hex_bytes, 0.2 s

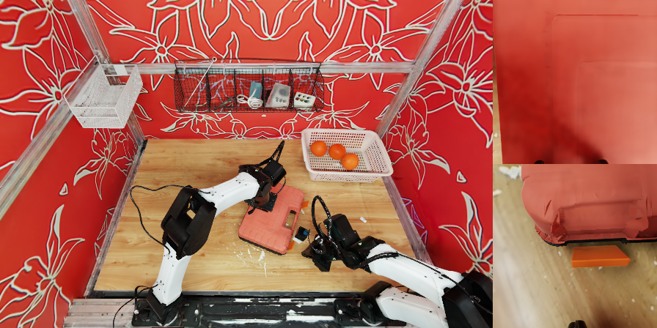R 198 838 300, -55 81 20, 42 6 91, 0. L 55 805 474, 9 96 25, 92 2 -38, 29. Camera 876, 0 77 64, 100 0 0

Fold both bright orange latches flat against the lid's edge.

7F87FD7FF7FF7F87F8FFF800800800800800800B1F
